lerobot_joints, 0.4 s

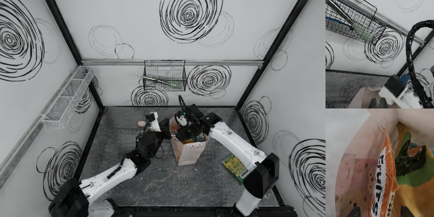R joints 33 103 99 -61 -10 10, 339 -41 213, 24 37 -90, 46 -85 -23, 44. L joints -45 77 49 29 -19 -29, 355 41 330, 91 -42 1, -37 -79 50, 5. Camera -75 64 892, 67 0 -74, 0 -100 1
{"right_j1.pos": 33.1, "right_j2.pos": 102.6, "right_j3.pos": 98.6, "right_j4.pos": -61.4, "right_j5.pos": -10.2, "right_j6.pos": 9.5, "right_grip.pos": 47, "left_j1.pos": -45.0, "left_j2.pos": 77.3, "left_j3.pos": 49.1, "left_j4.pos": 28.9, "left_j5.pos": -19.3, "left_j6.pos": -29.1, "left_grip.pos": 5}

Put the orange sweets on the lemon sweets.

{"right_j1.pos": 33.2, "right_j2.pos": 103.0, "right_j3.pos": 97.0, "right_j4.pos": -60.2, "right_j5.pos": -10.1, "right_j6.pos": 9.6, "right_grip.pos": 36, "left_j1.pos": -45.0, "left_j2.pos": 77.3, "left_j3.pos": 49.1, "left_j4.pos": 28.9, "left_j5.pos": -19.3, "left_j6.pos": -29.1, "left_grip.pos": 0}
